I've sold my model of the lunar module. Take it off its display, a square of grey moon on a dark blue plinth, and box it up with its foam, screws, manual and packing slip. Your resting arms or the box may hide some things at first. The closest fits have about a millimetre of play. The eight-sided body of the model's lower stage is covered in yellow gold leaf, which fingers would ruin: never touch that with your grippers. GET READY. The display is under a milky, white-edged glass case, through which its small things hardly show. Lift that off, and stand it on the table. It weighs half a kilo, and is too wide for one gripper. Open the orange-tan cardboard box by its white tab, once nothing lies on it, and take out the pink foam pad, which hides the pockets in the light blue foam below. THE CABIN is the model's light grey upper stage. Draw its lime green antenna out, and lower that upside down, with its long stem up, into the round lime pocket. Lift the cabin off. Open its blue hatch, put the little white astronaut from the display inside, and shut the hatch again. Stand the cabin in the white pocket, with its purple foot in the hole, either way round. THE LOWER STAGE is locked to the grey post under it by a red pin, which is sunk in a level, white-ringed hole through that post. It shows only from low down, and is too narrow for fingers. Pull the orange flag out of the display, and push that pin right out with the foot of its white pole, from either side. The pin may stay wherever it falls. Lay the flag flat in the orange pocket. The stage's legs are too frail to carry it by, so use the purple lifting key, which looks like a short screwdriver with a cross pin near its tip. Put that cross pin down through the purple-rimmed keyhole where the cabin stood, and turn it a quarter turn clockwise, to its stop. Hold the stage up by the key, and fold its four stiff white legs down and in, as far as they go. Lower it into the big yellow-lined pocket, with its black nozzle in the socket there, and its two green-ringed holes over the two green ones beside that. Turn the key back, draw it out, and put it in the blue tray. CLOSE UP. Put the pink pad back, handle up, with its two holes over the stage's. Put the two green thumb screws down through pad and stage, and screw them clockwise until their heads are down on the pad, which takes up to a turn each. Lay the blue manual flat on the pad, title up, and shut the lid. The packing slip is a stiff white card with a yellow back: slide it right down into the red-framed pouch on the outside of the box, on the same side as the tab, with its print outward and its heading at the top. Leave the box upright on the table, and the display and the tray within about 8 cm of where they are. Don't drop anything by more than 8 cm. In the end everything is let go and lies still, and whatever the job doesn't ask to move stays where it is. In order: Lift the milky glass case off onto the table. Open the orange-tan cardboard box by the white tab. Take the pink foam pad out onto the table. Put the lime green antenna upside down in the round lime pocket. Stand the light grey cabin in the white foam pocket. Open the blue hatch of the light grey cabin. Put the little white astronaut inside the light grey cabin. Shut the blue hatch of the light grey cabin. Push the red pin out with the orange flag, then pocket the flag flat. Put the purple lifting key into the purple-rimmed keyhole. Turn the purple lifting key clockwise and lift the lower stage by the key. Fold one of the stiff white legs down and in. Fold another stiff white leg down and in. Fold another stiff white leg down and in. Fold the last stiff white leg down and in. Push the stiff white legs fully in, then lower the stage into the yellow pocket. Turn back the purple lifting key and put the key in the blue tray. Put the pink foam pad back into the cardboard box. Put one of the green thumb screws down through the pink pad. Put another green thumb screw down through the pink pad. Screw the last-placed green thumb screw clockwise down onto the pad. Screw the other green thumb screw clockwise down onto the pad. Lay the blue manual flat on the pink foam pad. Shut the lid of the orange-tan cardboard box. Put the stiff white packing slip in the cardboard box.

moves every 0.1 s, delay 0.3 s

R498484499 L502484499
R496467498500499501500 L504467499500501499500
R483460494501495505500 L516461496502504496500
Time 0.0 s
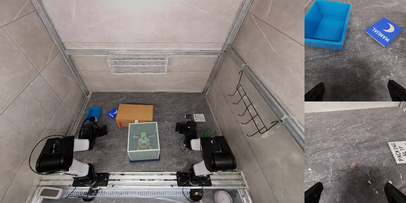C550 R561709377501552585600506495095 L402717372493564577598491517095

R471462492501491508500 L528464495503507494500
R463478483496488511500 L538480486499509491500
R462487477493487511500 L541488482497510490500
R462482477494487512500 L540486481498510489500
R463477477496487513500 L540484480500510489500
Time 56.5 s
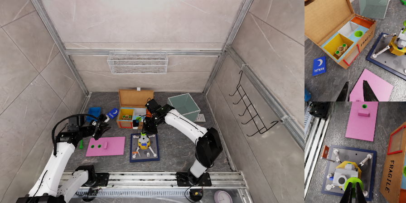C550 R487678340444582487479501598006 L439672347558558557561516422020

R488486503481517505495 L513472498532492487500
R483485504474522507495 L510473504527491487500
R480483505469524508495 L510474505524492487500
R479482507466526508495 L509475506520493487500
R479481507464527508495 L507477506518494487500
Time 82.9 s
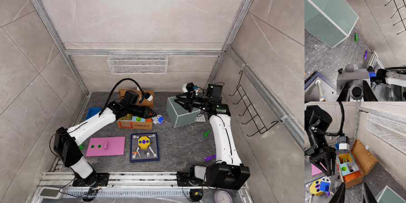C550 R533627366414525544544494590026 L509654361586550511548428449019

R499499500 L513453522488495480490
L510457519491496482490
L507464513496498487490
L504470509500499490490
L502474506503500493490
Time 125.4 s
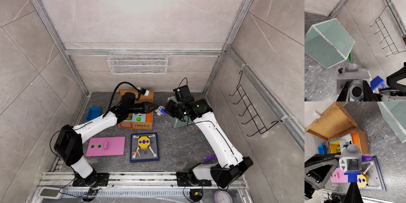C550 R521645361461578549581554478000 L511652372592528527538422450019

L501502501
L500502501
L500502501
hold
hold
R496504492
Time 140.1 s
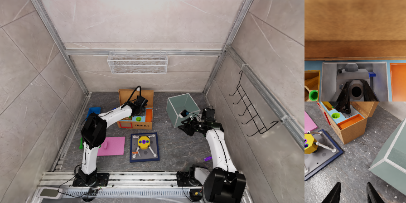C550 R546676354439565546561501579039 L479702398503586551600498498019

L500505500
L500503500
L500503500
L500503500
L500503500
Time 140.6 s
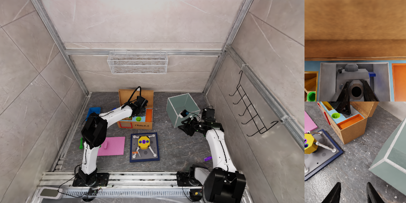C550 R546676354439565546561501579039 L479703398503586551600498498019

L500503500
L500503500
L500503500
L499503500499500500514
L499503500499500500511
L500503499499500500510
L499500498
L499500497
L499500497
L499500497
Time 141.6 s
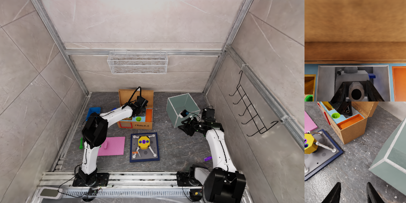C550 R546676354439565546561501579039 L479704399503585552600498498030

L499500497
L499500497
L499500497
L499500497
L499500497
L499500498
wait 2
L499490498
L499481496
L499473495
L500464497
L501459493502497493500
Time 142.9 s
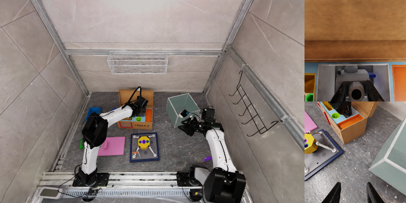C550 R546676354439565546561501579039 L479704398502587550600498498030

L501455488502494487500
L499454475498490480526
L498456465495487474526
L496468454488484471513
L497477450484482470500
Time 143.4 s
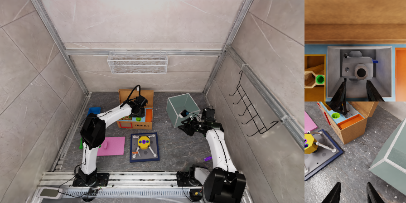C550 R546676354439565546561501579039 L477700391502591541600497500036

L499485449480481470500
L500490448478480470500
L500491450477479471500
L499490453476479472500
L500487456476479472500
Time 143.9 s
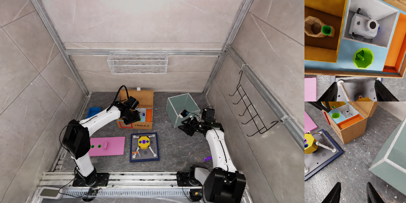C550 R546676354439565546561501579039 L473694371523595522593472523056

L500486457475479473500
L501487458474480474500
L503487459474481474500
L507489460473483475500
L509490461472484475500
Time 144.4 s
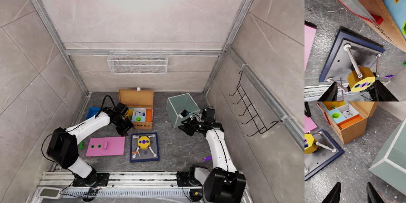C550 R546676354439565546561501579039 L468696350546589498572464559056

L512490466473486477500
L513491470475488478500
L514490477480490481500
L513489482483492483500
L512489487488493485500
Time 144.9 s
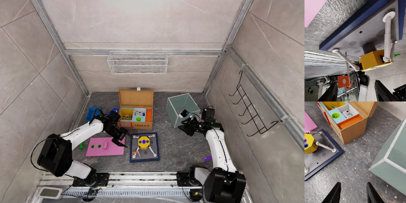C550 R546676354439565546561501579039 L467697332568570477549481585056

L510489490490494486500
L512493493494496489500
L516495495497497491500
L514494499501498493500
L511493501503499494500
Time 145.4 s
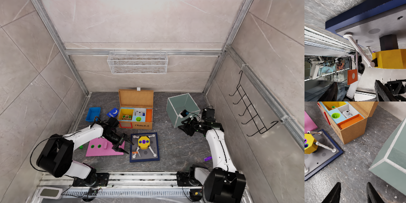C550 R546676354439565546561501579039 L470698323578553468539498592056

L508491504504499494500
L506491503504500494500
L505492501504500495500
L505492501504500495500
L504494500504500496500
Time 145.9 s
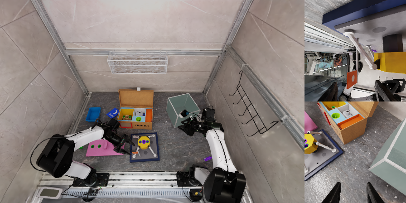C550 R546676354439565546561501579039 L473699322581550469536501593056

L503496500502501497500
L502498500
hold
hold
hold
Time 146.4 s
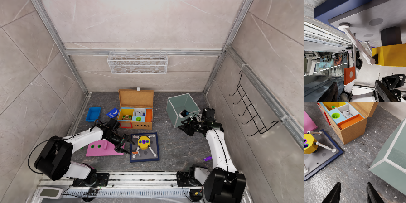C550 R546676354439565546561501579039 L474697322583547470535496593056

L503503499500500499495
L506505498499500497495
L506506498499500497500
L506507497498499496494
L506506498497499496494
L506506498497499496500
